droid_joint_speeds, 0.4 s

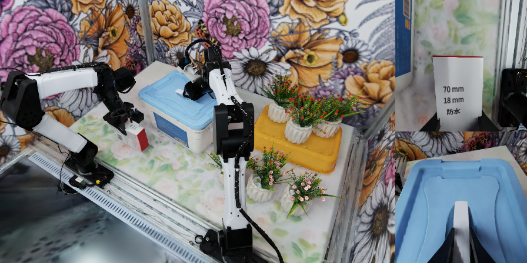R joints 36 125 119 -49 -32 -32, 382 95 201, 8 73 -68, 99 -16 -5, 22. L joints -6 69 50 -71 16 82, 172 234 111, -2 -29 -96, -100 0 2, 36. Camera -265 -341 810, 59 35 -73, 51 -86 0

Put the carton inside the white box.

[0.00, 0.14, 0.50, -0.32, -0.05, 0.03, 1.00, 0.29, -0.12, 0.39, -0.32, 0.09, -0.34, 0.68]
